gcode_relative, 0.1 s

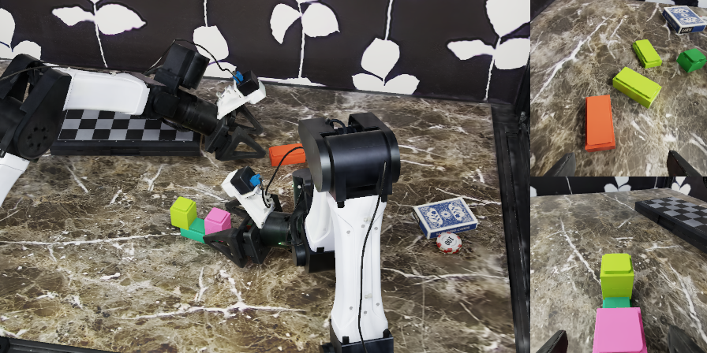R 282 -61 45, 25 93 -27, 97 -26 0, 75. L 477 -85 67, 17 -84 -51, -98 -22 3, 67. Camera -565 -276 937, 73 12 -67, 16 -99 0

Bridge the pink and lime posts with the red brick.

T1 G91 G1 X-0.1 Y-0.1 Z-0.4 A0.0 B0.0 C0.0 S75.9
T2 G91 G1 X2.0 Y-1.8 Z-0.8 A0.2 B0.1 C0.2 S67.7
